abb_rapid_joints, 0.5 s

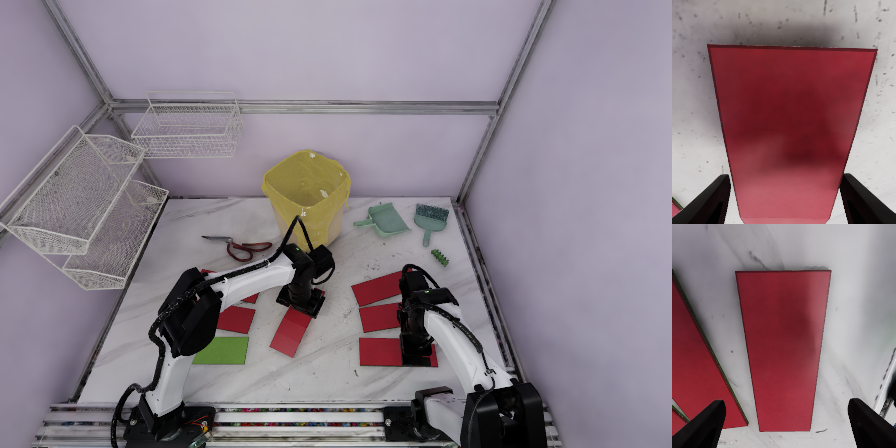R joints 8 67 42 -65 -1 99, 166 -277 68, -1 1 -100, -100 2 1, 88. L joints -47 124 98 -66 -1 -25, 277 9 40, -2 3 -100, -39 -92 -2, 73. Camera -109 -81 905, 63 -1 -78, 0 -100 1
T_ROB_R: MoveAbsJ [7.9,67.4,41.8,-64.6,-1.1,99.1], vmax, fine, tool0;
T_ROB_R: g_MoveTo 88.0;
T_ROB_L: MoveAbsJ [-46.8,123.6,97.5,-66.3,-1.1,-24.5], vmax, fine, tool0;
T_ROB_L: g_MoveTo 73.1;

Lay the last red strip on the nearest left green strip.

T_ROB_R: MoveAbsJ [7.8,67.8,42.5,-65.3,-1.0,98.7], vmax, fine, tool0;
T_ROB_R: g_MoveTo 89.0;
T_ROB_L: MoveAbsJ [-46.8,122.9,99.7,-68.2,-0.4,-24.5], vmax, fine, tool0;
T_ROB_L: g_MoveTo 67.9;
